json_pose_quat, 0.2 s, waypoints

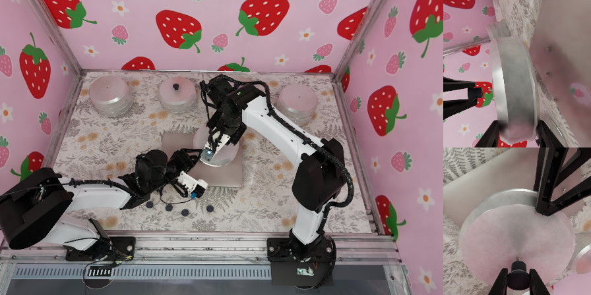R 307 -53 170, 16 23 -96, 48 83 28, 23. L 267 18 124, 65 -68 -33, -3 41 -91, 41. Camera -144 -49 891, 50 -1 -87, 0 -100 2
{"right": {"position": [0.307, -0.053, 0.170], "rotation": [0.050, 0.257, 0.956, 0.131], "gripper": 0.023}, "left": {"position": [0.267, 0.018, 0.124], "rotation": [0.286, -0.201, 0.790, -0.503], "gripper": 0.041}}

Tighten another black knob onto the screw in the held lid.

{"right": {"position": [0.309, -0.053, 0.166], "rotation": [0.052, 0.258, 0.955, 0.136], "gripper": 0.016}, "left": {"position": [0.266, 0.020, 0.122], "rotation": [0.287, -0.203, 0.790, -0.502], "gripper": 0.029}}
